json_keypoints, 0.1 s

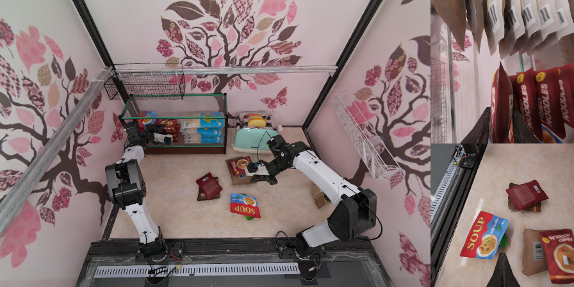R 233 -105 193, -12 65 -75, 98 19 0, 0. L 553 339 206, 82 -51 -27, -24 11 -96, 26. Camera -123 61 883, 64 0 -77, -2 -100 -1
{"right": {"points": [247.2, -183.1, 282.4, 222.8, -106.7, 192.6, 242.4, -103.0, 192.7]}, "left": {"points": [455.4, 400.5, 238.0, 547.7, 341.5, 183.8, 558.9, 336.3, 228.4]}}

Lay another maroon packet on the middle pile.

{"right": {"points": [247.5, -183.2, 282.4, 223.0, -106.8, 192.5, 242.7, -103.0, 192.6]}, "left": {"points": [472.0, 399.9, 237.0, 564.3, 337.5, 187.5, 573.3, 332.5, 229.5]}}
